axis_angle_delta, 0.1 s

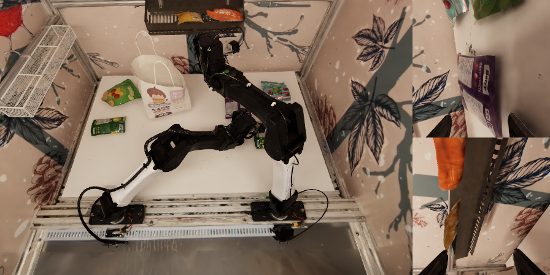R 529 -39 354, 98 13 -15, -12 -22 -97, 74. L 422 -199 43, 89 -20 -40, -40 6 -91, 60. Camera -182 -43 855, 52 0 -85, -2 -100 -2

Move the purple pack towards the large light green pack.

right position: -2.2 -5.1 0.4; rotation: -0.92 0.26 0.28 14.0; gripper: 7.4
left position: 0.3 -0.5 0.1; rotation: -0.92 0.24 -0.30 1.2; gripper: 6.0
